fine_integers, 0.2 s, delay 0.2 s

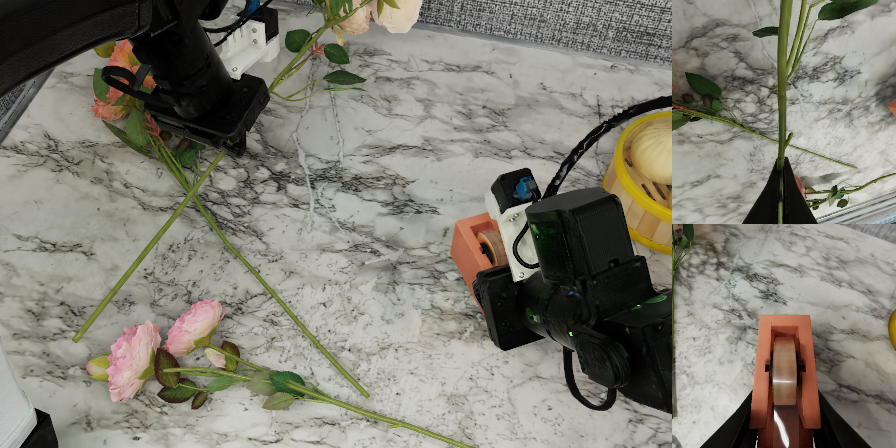R 318 -60 66, 57 38 -72, 56 -83 0, 43. L 371 230 131, 20 -16 -97, -23 -97 12, 2. Camera -116 -6 711, 58 15 -80, 26 -97 0
31841,-5968,6634,-26153,-7996,-10465,4337,37084,22998,13068,29625,-3292,3302,159

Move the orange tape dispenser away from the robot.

33023,-5661,7223,-25790,-8342,-10532,0,37082,23000,13066,29636,-3286,3292,0
